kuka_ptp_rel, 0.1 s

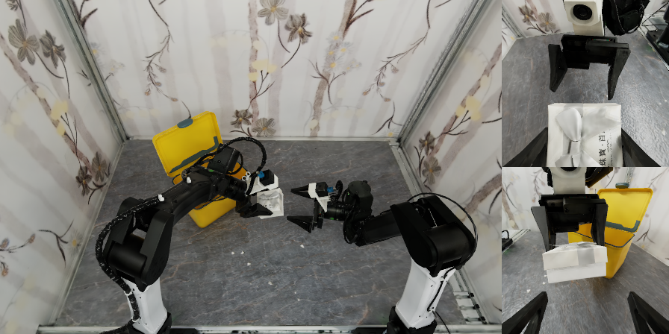R joints 14 108 38 60 -63 -12, 341 -62 135, 22 97 -9, 98 -21 5, 91. L joints -23 104 74 -26 51 54, 338 16 158, 0 -84 -55, -100 5 -8, 73. Camera -137 79 879, 64 -1 -77, -1 -100 1

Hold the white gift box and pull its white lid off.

R: PTP_REL {A1 0.06, A2 -0.03, A3 -0.12, A4 0.09, A5 0.17, A6 0.08}
R: GRIP(90.4)
L: GRIP(70.1)
